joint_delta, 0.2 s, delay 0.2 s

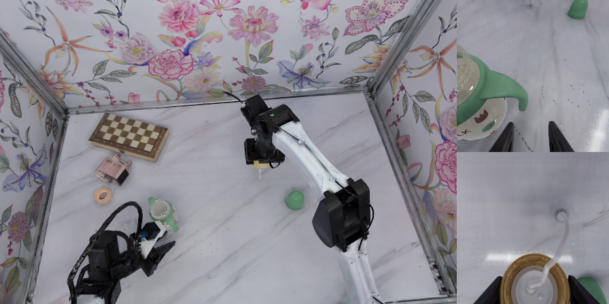R joints 23 138 131 -77 0 23, 450 -108 95, 10 4 -99, 1 -100 -4, 60. L joints -4 69 11 15 41 27, 245 175 64, 51 -69 -51, -79 -61 4, 32. Camera 50 2 902, 47 -2 -88, -8 -100 -2

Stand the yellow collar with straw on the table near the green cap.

R525471375524498529495 L445620504675437446499
